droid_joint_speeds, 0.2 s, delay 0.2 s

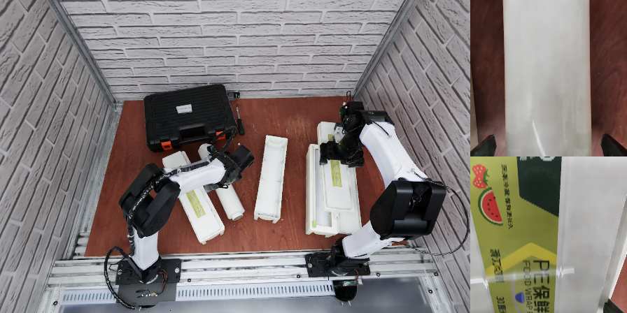R joints -3 93 81 -75 0 5, 303 -322 146, 6 -1 -100, -14 -99 0, 88. L joints -45 109 74 -45 -23 -66, 311 78 40, 38 17 -91, 38 -93 -1, 87. Camera -98 44 878, 51 -3 -86, -4 -100 1

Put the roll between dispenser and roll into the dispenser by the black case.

[0.00, 0.00, 0.00, 0.00, 0.00, 0.00, 0.52, 0.01, -0.01, -0.01, 0.01, 0.01, 0.01, 0.15]
